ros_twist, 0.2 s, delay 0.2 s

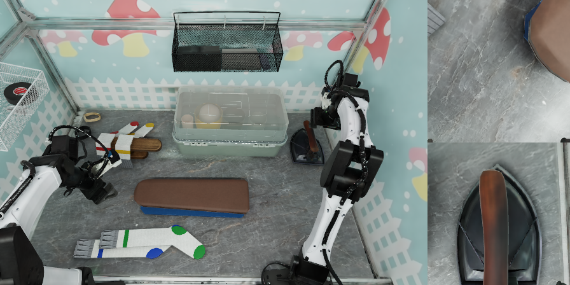R 484 -479 165, 38 -6 -92, -15 -99 0, 65. L 300 278 125, 28 -29 -92, -75 -67 -2, 84. Camera -114 -30 871, 61 -6 -79, -7 -100 2

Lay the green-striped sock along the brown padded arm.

right_twist: {linear: {x: 0.000, y: 0.000, z: 0.000}, angular: {x: 0.00, y: 0.00, z: 0.00}}
right_gripper: {position: 0.065}
left_twist: {linear: {x: -0.106, y: 0.002, z: -0.026}, angular: {x: 0.18, y: 0.08, z: -0.64}}
left_gripper: {position: 0.084}
